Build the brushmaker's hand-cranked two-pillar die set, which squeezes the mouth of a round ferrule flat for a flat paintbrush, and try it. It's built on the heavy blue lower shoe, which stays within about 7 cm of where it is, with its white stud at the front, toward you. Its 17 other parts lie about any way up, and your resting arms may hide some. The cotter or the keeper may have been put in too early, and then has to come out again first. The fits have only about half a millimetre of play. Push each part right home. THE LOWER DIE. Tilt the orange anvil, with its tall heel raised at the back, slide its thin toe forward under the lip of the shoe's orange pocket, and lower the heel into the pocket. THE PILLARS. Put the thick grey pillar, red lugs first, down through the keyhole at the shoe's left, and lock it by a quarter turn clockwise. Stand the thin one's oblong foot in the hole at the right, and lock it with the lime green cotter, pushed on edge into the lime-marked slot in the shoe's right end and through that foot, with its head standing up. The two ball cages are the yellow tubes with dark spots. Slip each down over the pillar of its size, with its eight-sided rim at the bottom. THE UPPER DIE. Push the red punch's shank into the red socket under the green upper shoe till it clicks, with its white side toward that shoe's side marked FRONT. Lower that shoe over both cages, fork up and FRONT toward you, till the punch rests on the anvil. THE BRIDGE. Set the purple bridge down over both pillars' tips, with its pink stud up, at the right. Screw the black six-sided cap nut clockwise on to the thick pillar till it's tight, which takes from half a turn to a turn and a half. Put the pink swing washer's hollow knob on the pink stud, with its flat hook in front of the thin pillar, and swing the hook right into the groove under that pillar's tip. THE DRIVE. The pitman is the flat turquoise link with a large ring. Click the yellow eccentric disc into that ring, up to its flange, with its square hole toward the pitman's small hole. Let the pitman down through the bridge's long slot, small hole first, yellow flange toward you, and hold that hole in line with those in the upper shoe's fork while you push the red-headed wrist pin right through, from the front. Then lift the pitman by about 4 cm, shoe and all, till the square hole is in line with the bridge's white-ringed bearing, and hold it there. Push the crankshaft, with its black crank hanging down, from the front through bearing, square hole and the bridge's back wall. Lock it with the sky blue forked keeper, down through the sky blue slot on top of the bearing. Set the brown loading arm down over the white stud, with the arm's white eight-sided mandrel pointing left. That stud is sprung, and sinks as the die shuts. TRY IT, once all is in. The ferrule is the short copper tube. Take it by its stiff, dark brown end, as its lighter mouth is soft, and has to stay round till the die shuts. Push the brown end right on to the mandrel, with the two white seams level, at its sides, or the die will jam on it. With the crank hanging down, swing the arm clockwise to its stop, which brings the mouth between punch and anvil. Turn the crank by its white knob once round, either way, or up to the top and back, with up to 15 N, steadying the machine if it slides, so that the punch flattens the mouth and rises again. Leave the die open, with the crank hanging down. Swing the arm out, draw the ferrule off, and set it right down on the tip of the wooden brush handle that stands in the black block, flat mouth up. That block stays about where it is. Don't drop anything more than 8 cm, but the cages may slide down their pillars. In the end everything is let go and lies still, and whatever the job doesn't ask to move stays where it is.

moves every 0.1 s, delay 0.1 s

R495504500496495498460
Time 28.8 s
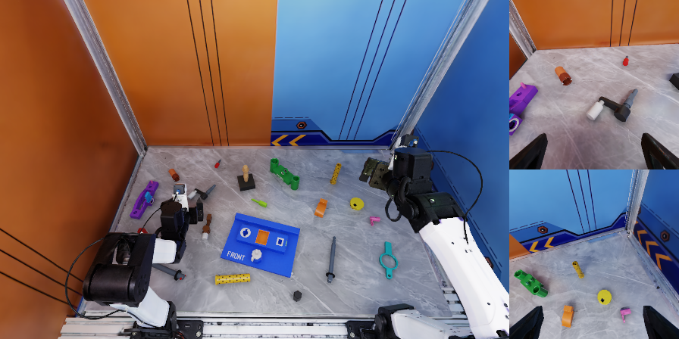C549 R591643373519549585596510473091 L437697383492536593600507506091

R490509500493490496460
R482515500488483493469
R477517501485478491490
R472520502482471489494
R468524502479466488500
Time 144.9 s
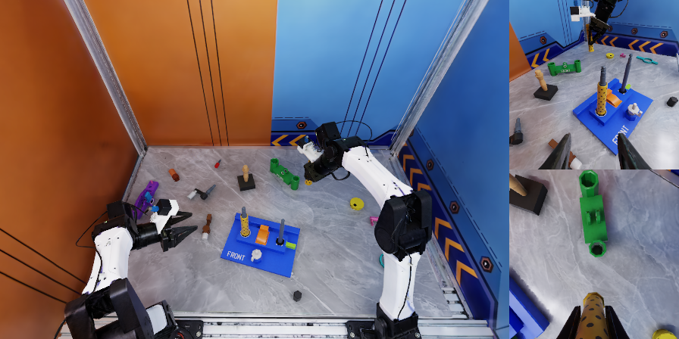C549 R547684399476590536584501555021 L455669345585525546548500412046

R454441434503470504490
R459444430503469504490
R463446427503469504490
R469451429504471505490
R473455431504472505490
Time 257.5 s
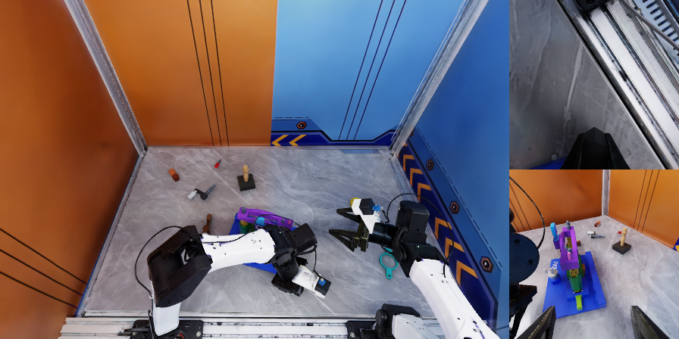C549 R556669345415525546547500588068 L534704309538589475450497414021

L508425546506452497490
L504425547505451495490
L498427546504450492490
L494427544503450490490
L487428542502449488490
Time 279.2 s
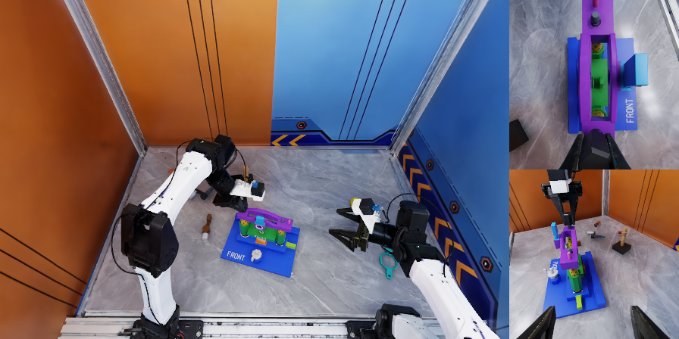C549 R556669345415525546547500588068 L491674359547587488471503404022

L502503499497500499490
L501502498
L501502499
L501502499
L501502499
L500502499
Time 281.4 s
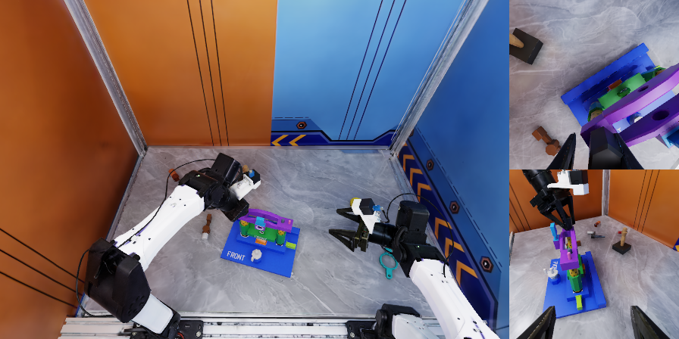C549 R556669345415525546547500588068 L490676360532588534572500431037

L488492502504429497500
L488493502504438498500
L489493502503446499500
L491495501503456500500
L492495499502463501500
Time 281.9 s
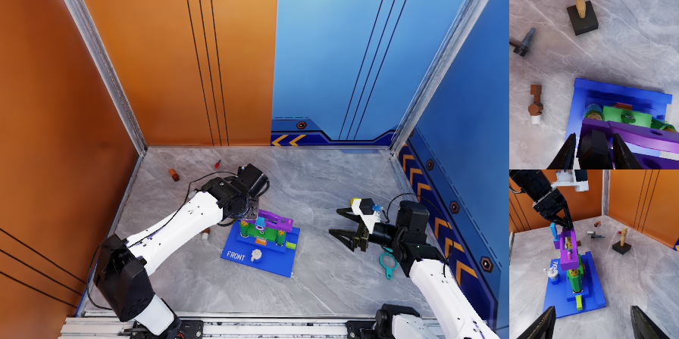C549 R556669345415525546547500588068 L491675360505588547600499491037

L494494499502473501500
L497494501502481501500
L495495500502488502500
L495495499502493502500
L495496498502496503500
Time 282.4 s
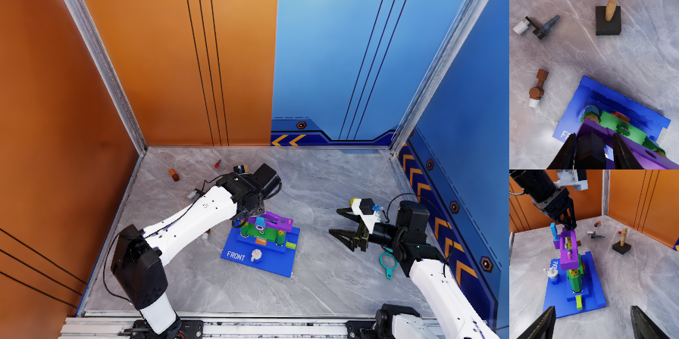C549 R556669345415525546547500588068 L491675361492588547598498521037

L496495498502497502500
L496495498502498502500
L496495499502498502500
L497496499502498502500
L498496499
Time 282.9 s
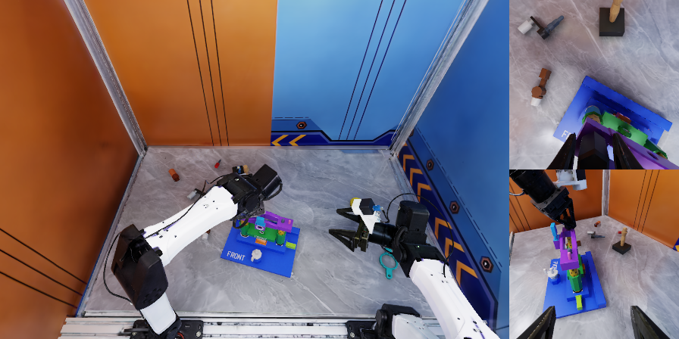C549 R556669345415525546547500588068 L491675361490587548597499524037

L499496500
L499497500
hold
hold
hold
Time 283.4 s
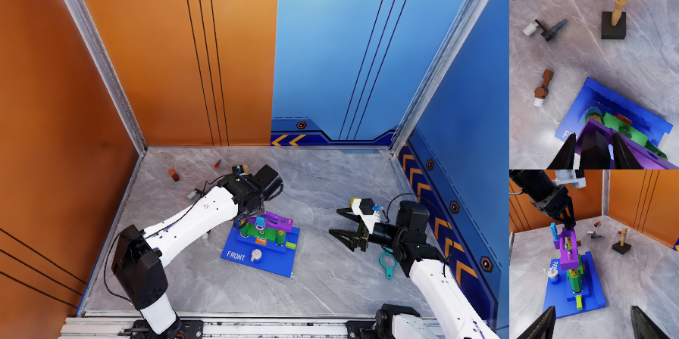C549 R556669345415525546547500588068 L490674361488587549597499525037

L500500500500501500463
L500499500500501500463
L500499500500501500479
L500500500499500500479
L500500500499500500479
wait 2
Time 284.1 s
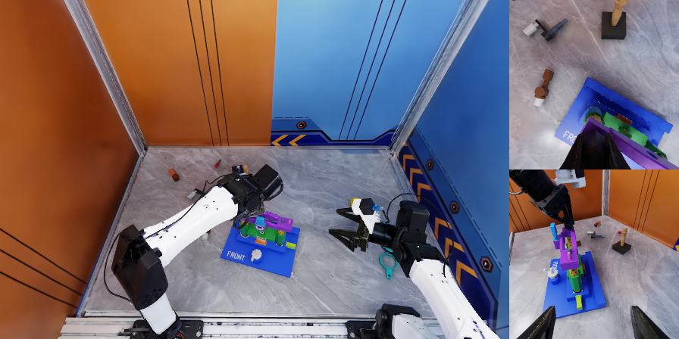C549 R556669345415525546547500588068 L490674361488587549597499525022

L502500500500502499490
L504500501
L506502502500509499490
L508504502500515500490
L509504501500525499490
L509502501500532499490
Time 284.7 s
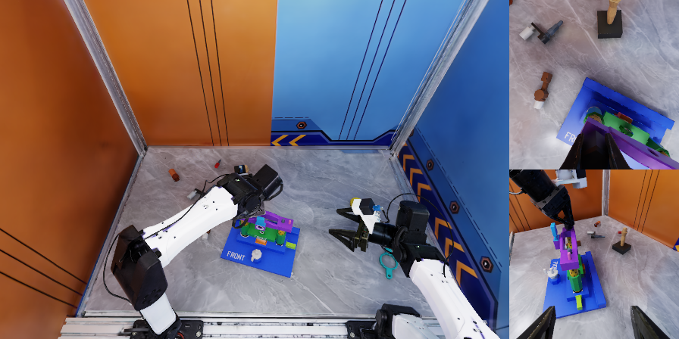C549 R556669345415525546547500588068 L491674361489587549598501520022

L510502499500538498490
L511502499500541498490
L510502498501543499490
L510502497501543499490
L510502496501544499490
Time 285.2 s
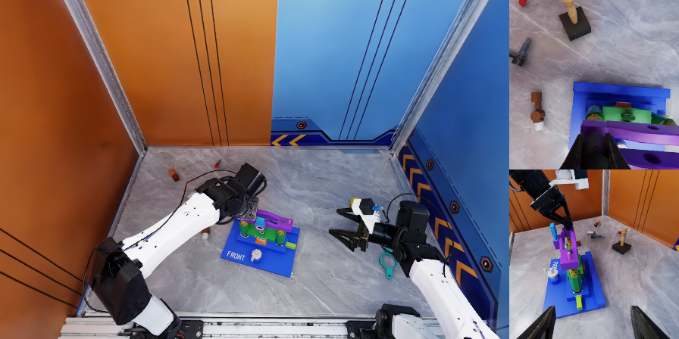C549 R556669345415525546547500588068 L491674360511587548597500476022

L509503495501544499490
L508503494501544499490
L507503493501544499490
L506503492500544499490
L505503491500543499490
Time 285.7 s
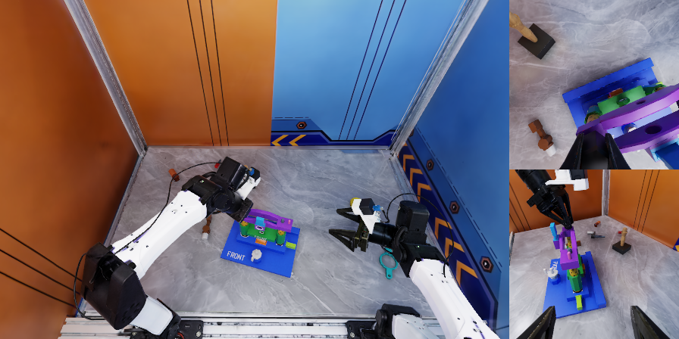C549 R556669345415525546547500588068 L492674360532587537575500434022

L504504491500543499490
L503504491499543499490
L501505490499542500490
L500505490498542500490
L499505489498541500490
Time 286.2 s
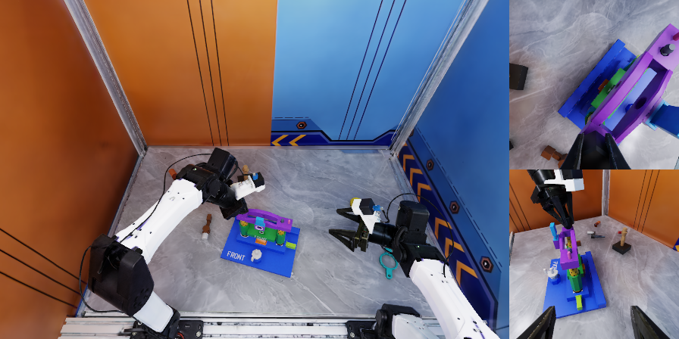C549 R556669345415525546547500588068 L492674359546587519536501407022

L498504490498541499490
L497504490498538499490
L497503492498536499490
L497503494498530499490
L497502496498525498490
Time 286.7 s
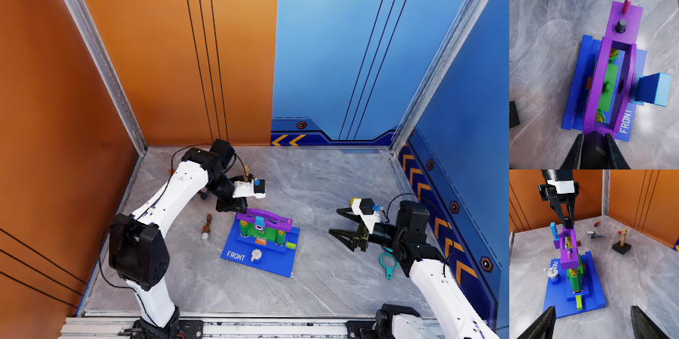C549 R556669345415525546547500588068 L492674359549587497492501400022

L498502499498517498490
L498502502498512498490
L498502502499506498490
L498502502499503498490
L498502502
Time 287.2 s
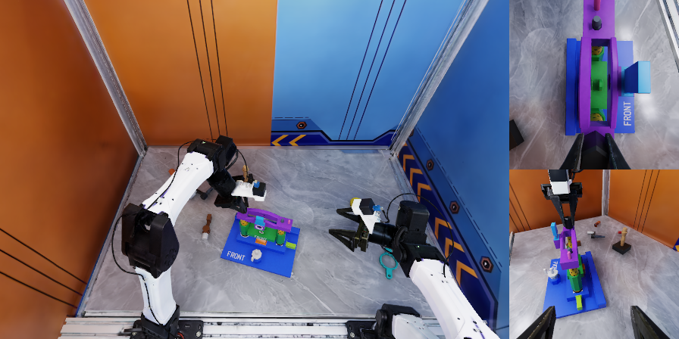C549 R556669345415525546547500588068 L492674359547587488473501404022

L498502502
L498502502
L498502502
L499502502
L499502502
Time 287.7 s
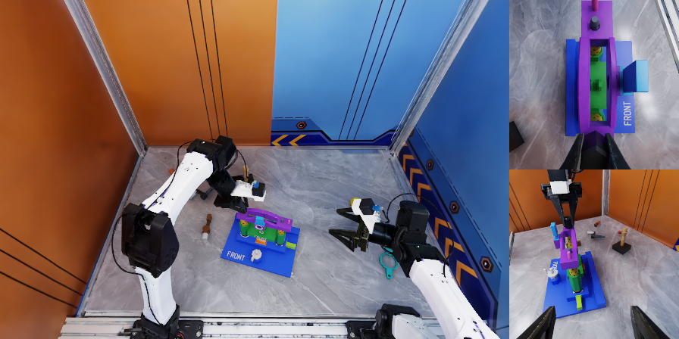C549 R556669345415525546547500588068 L492674358548587487472501404022

L499502502
L499502502
L499502502
L499502502
L499502502
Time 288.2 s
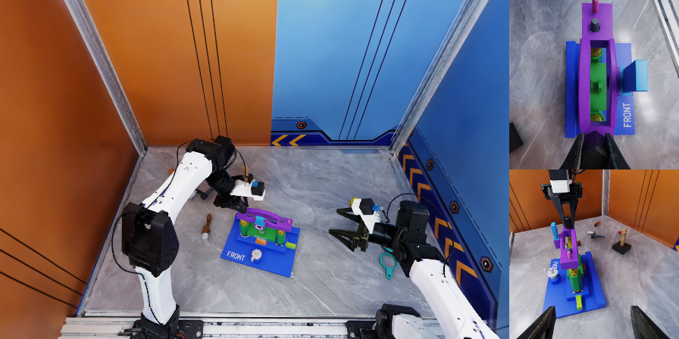C549 R556669345415525546547500588068 L492674359549586486472500404022

L499502502
L499502502
L499502502
L499502501
L499502501
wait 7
L500501501500499500516
L500501503500498500516
L501500506500490500514
L507496505499484498500
L510493505499471496500
L511489509501460495500
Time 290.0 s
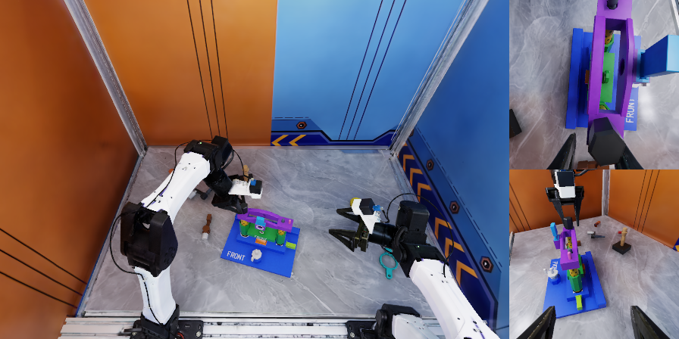C549 R556669345415525546547500588068 L489677361547588491483499401036

L509489510502447495500
L508488513502437494500
L506488511503430494500
L505488511504426493500
L504489510505424493500
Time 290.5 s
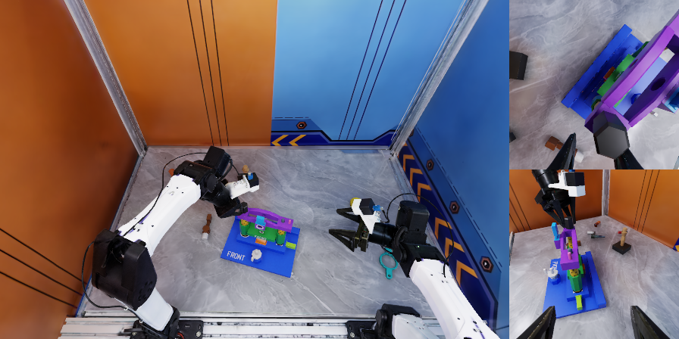C549 R556669345415525546547500588068 L487677360539589521548500412036

L503490508506423493500
L503491508507428493500
L503491508508433494500
L504492508508441494500
L504492508507448495500
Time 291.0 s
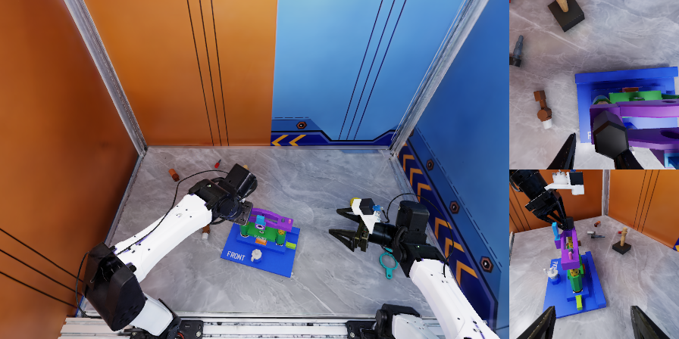C549 R556669345415525546547500588068 L488676357510590543596503473036

L503492509507457496500
L502493508506464497500
L503492501504475497500
L506492497502484498500
L506492494501492498500
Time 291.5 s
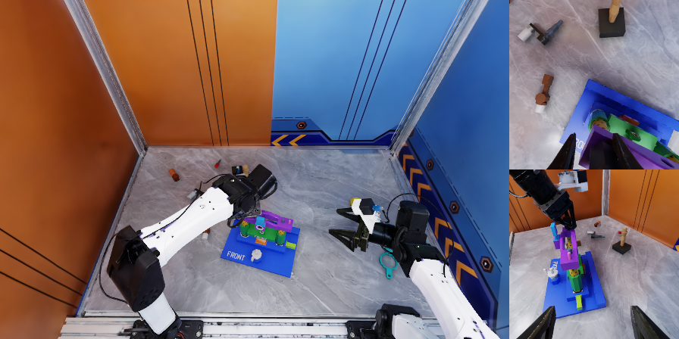C549 R556669345415525546547500588068 L488676362489587548598501519036

L507492493500496498500
L506493491
L507493492
L507494492
L508494492
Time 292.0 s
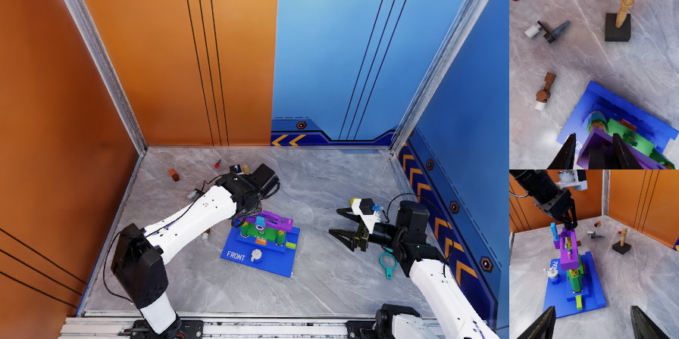C549 R556669345415525546547500588068 L488676362487587548597500526036

L507495494
L504497496
L501499498
hold
hold
